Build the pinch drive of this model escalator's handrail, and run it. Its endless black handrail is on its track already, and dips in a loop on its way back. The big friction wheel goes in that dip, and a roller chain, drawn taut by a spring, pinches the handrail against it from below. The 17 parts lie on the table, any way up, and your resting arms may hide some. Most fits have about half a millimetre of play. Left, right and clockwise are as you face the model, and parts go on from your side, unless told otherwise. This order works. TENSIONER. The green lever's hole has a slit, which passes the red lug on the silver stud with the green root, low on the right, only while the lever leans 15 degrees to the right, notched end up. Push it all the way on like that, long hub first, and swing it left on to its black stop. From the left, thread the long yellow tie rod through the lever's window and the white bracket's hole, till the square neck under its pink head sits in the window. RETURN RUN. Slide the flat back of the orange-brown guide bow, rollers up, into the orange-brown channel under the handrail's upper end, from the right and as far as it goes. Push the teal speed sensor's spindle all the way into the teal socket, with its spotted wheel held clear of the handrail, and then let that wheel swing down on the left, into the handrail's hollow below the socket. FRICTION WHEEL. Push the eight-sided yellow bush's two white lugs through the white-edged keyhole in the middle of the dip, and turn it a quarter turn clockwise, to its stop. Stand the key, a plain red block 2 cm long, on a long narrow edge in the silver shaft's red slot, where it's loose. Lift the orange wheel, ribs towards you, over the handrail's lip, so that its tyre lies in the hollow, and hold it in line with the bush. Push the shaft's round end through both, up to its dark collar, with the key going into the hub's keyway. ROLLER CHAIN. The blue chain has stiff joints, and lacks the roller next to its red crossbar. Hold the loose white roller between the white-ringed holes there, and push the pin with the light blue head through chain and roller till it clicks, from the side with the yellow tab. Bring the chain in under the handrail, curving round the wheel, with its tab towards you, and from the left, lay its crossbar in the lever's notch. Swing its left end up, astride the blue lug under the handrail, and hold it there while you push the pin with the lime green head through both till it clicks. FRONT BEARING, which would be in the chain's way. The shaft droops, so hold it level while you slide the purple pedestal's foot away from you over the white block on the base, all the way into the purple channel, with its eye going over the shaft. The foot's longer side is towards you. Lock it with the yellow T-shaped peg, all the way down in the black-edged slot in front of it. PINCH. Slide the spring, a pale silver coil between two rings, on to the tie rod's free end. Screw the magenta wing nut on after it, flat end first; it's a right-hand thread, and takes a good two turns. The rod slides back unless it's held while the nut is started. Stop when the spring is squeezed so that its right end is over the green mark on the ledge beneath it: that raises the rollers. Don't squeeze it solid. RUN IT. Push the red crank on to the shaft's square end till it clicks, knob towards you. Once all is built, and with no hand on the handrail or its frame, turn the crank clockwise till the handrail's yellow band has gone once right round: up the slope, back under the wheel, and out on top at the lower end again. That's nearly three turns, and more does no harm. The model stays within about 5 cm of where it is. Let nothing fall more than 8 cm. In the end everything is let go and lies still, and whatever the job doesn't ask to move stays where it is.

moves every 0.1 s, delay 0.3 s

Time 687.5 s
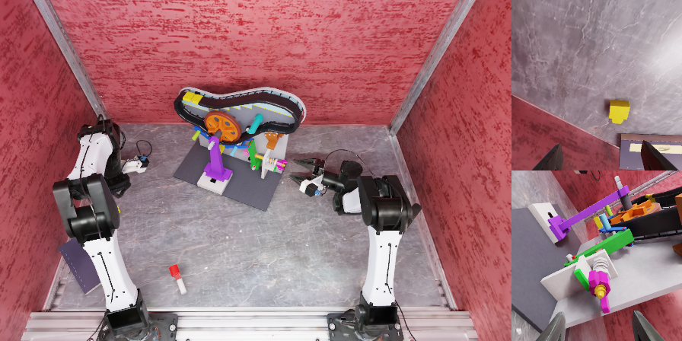C556 R534715396406499533515410540055 L390721378481598493563507423064

L500513482493501498500
L500512483493501498500
L500508485494501498500
L500504486494500498500
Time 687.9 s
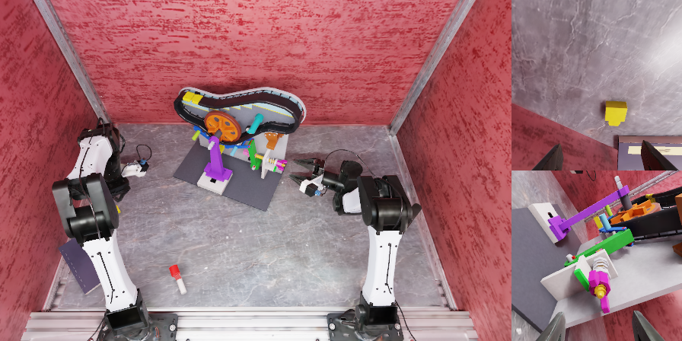C556 R534715396406499533515410540055 L390724376481598491563504422064

L501504485493500498500
L502503484493500497500
L502503484493500497500
L502503484493500497500
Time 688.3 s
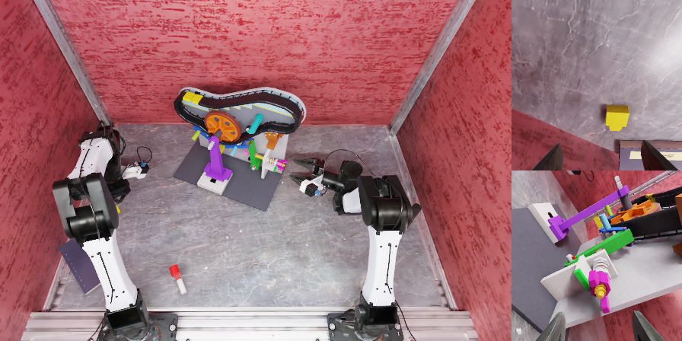C556 R534715396406499533515410540055 L389726376481598491562505422064

L502503485493500498500
L503503487494500498500
L503503491496501498500
L502502495
hold
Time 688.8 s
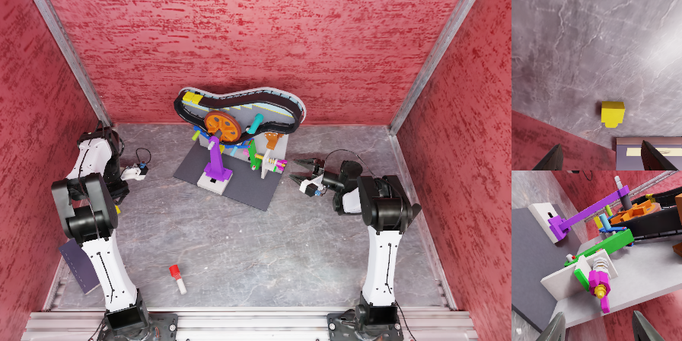C556 R534715396406499533515410540054 L389726373482598488563502422064

hold
hold
hold
L500502500
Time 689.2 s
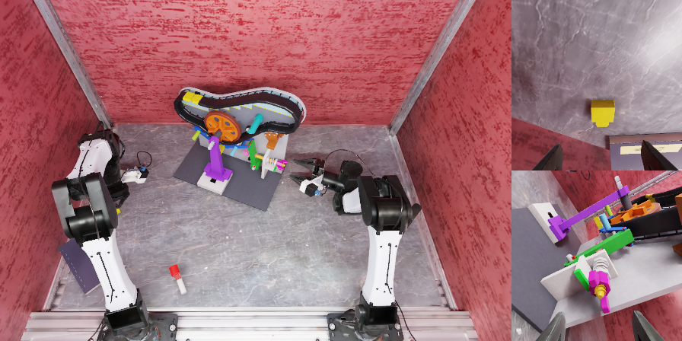C556 R534715396406499533515410540054 L389727371483597484562498421064

L499505500
L498508499
L497510501502501500500
L497513501503502500500
L496515502504502501500
L496515503504502501500
L495511506505501501500
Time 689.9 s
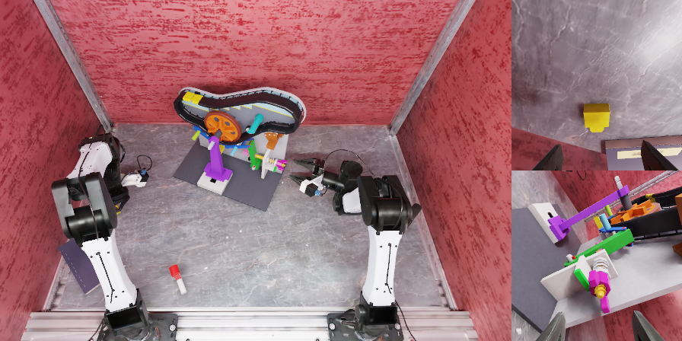C556 R534715396406499533515410540054 L389730369484597482562496421064

L495508508505501501500
L496505508505501501500
L497505507504501501500
L497506506504500501500
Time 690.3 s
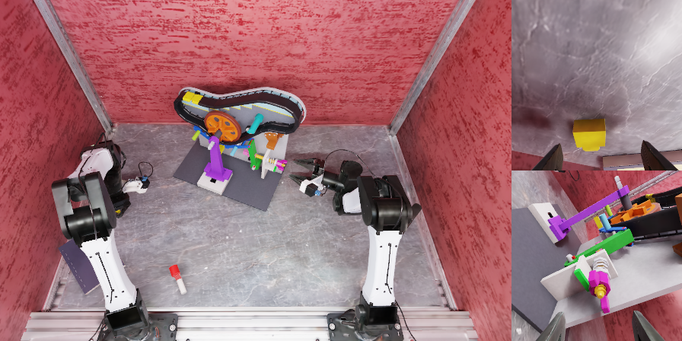C556 R534715396406499533515410540054 L389736367484597482560495420064

L497507505503500501500
L497508504
L497507504
L497505504
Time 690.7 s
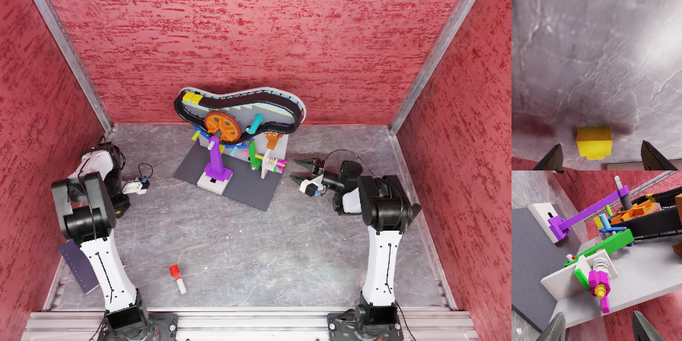C556 R534715396406499533515410540054 L388738368483597484560497420064

L498504504
L498502505
L499502504
L499502503
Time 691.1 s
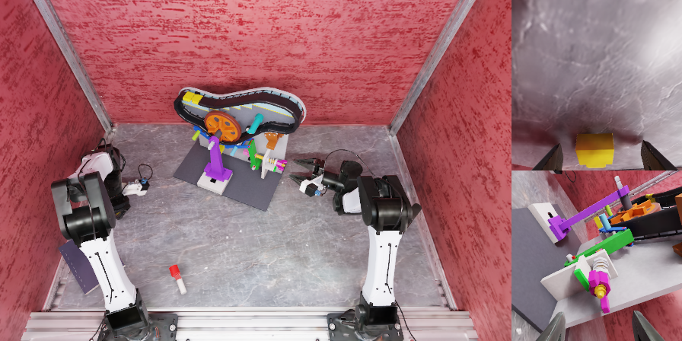C556 R534715396406499533515410540054 L387739368483597484560498420064

L499501504
L499501503
L500501502
hold
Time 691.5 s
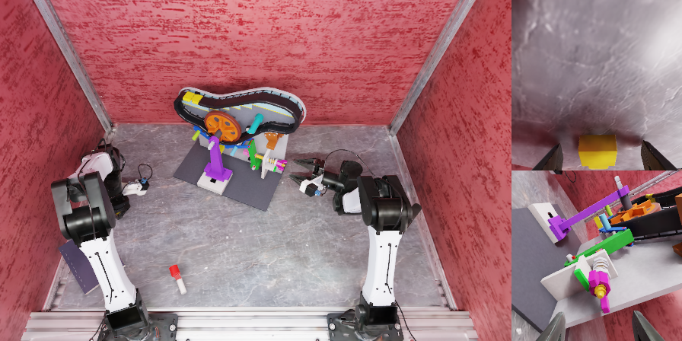C556 R534715396406499533515410540054 L387740368483597485560498420064

hold
L500500500500500500460
L500499500500500500460
L501500500500500500460
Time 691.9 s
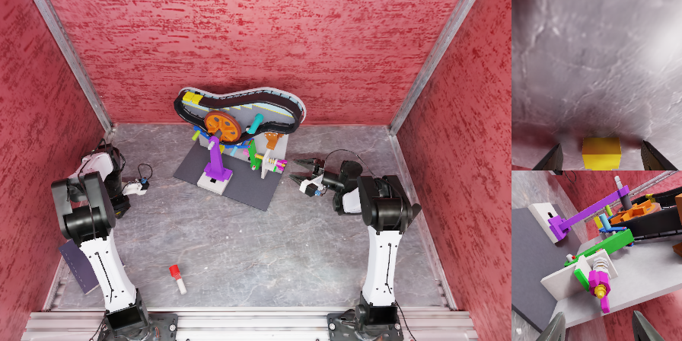C556 R534715396406499533515410540054 L387740369483597486560499420064

L500500500500500500474
L500499500500500500476
L500500500500500500476
L500500500500500500476
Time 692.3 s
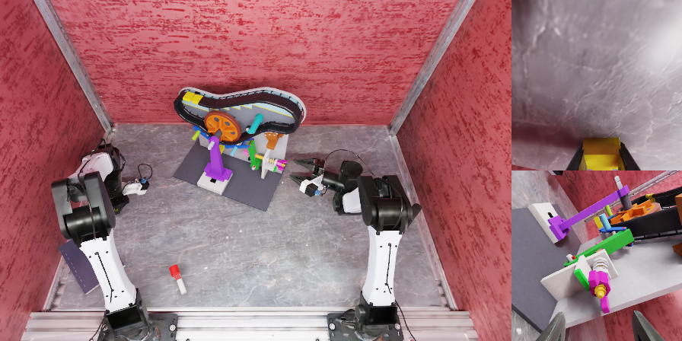C556 R534715396406499533515410540054 L387740369483597486560499420025

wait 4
L500483501
L500467501
L504453507504498499490
L508444513509497499490
L514454519516494498490
L517466524521490498490
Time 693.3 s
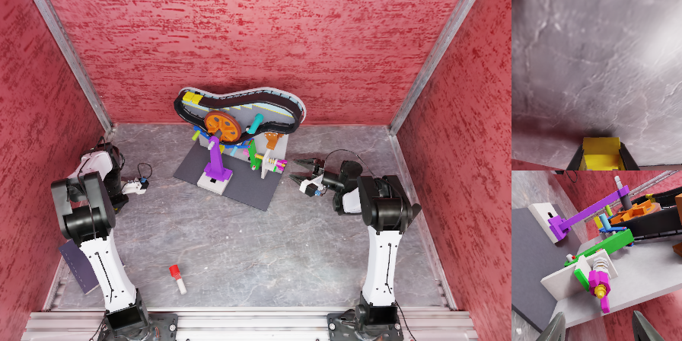C556 R534715396406499533515410540054 L387737369483597485560498420025

L521479530525489496490
L524490535527488495490
L523491539529488494490
L522487544531488493490
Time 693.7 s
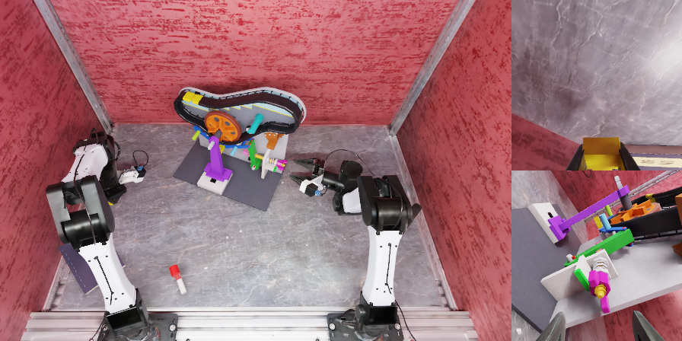C556 R534715396406499533515410540054 L389728373485599496565507424025

L522481546533488492490
L523477547534488491490
L525474546534489490490
L526471546534490489490
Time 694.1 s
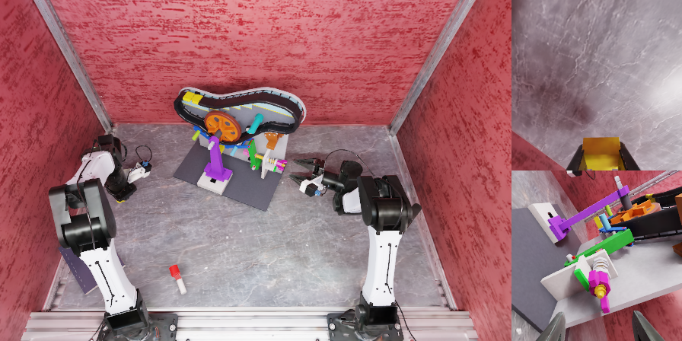C556 R534715396406499533515410540054 L396731379491599512573515434025

L527467545535492487490
L527464544535492486490
L528459541535493485490
L530455540535495485490
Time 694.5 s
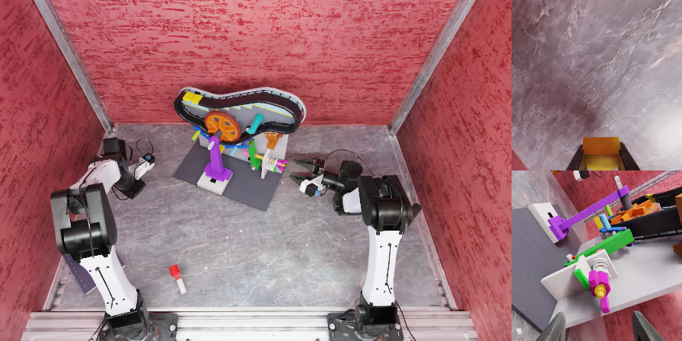C556 R534715396406499533515410540054 L402732386497594534581522447025

L532450537535496484490
L533447534535497483490
L534443530535499482490
L534441526535500481490
